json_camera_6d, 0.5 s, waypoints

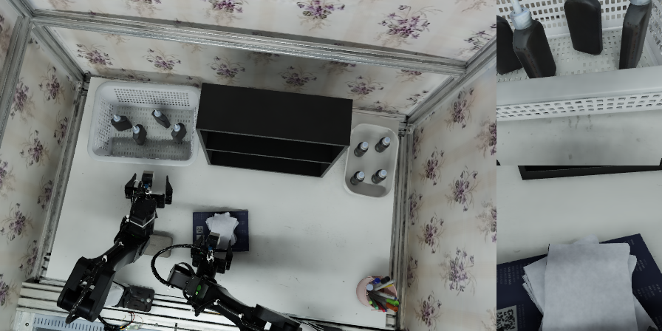R -100 236 1400, 20 -68 71, 97 23 -6, 83. L -310 42 1428, -1 -80 61, 99 8 12, 94. Camera 1481, 1 -23 -97
{"right": {"position": [-0.100, 0.236, 1.400], "rotation": [0.123, -0.698, -0.705, 0.971, 0.231, -0.058], "gripper": 0.083}, "left": {"position": [-0.310, 0.042, 1.428], "rotation": [0.150, -0.599, -0.786, 0.989, 0.084, 0.124], "gripper": 0.094}}

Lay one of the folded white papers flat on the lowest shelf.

{"right": {"position": [-0.098, 0.236, 1.410], "rotation": [0.143, -0.694, -0.706, 0.968, 0.248, -0.048], "gripper": 0.082}, "left": {"position": [-0.310, 0.042, 1.428], "rotation": [0.150, -0.599, -0.787, 0.989, 0.084, 0.124], "gripper": 0.094}}
